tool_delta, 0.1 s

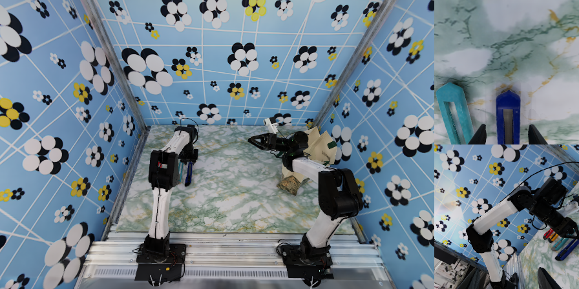R 157 588 512, -99 -9 12, -1 84 55, 52. L -155 849 562, -3 100 -3, 100 3 0, 38. Camera 885, 0 77 64, 100 0 0

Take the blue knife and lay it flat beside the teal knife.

R500500500500500500501 L470467428497502501509
